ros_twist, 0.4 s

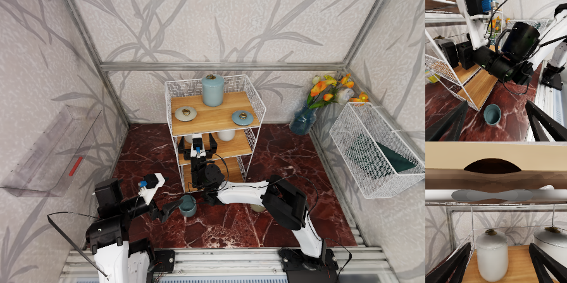R 365 119 332, 94 9 32, 11 -99 -3, 94. L 162 194 284, 55 -78 -28, -82 -58 0, 94. Camera -118 66 880, 63 -1 -77, -1 -100 1

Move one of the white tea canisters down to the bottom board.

right_twist: {linear: {x: 0.039, y: 0.007, z: 0.001}, angular: {x: 0.00, y: 0.00, z: 0.02}}
right_gripper: {position: 0.095}
left_twist: {linear: {x: 0.000, y: 0.000, z: 0.000}, angular: {x: 0.00, y: 0.00, z: 0.00}}
left_gripper: {position: 0.095}
